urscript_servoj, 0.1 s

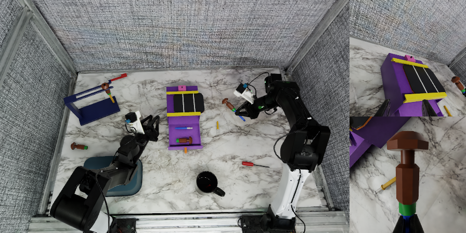R joints -6 132 111 -70 -40 -54, 453 -243 79, 6 64 -77, 75 -54 -39, 8. L joints -22 98 28 64 3 -31, 402 130 143, 90 -43 -10, -32 -80 51, 36. Camera 32 49 914, 44 -1 -90, -2 -100 0
servoj([-0.1009, 2.3037, 1.9425, -1.2179, -0.6976, -0.9436]) # right
rq_move(234) # right
servoj([-0.3803, 1.7113, 0.4969, 1.1248, 0.0491, -0.5349]) # left
rq_move(157) # left

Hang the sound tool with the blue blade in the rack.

servoj([-0.0378, 2.2262, 1.8491, -1.1775, -0.8488, -0.9313]) # right
rq_move(255) # right
servoj([-0.4728, 1.7158, 0.4976, 1.1542, 0.0577, -0.6829]) # left
rq_move(154) # left
